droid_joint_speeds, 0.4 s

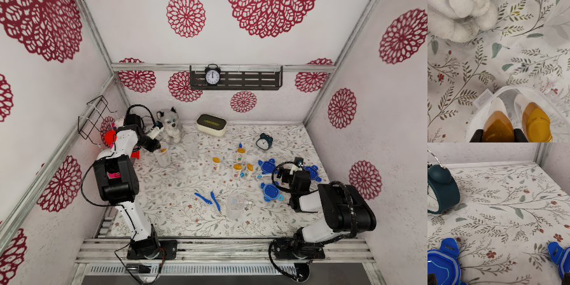R joints -4 91 13 55 10 1, 355 -349 93, 92 -21 -33, -20 -98 4, 93. L joints 12 111 92 -48 20 42, 457 350 148, 43 -25 -87, -54 -84 -4, 23. Camera -130 53 879, 64 0 -77, 0 -100 0

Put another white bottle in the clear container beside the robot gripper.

[0.00, 0.00, 0.00, 0.00, 0.00, 0.00, 0.00, 0.00, 0.01, 0.02, -0.04, -0.02, -0.01, 0.59]
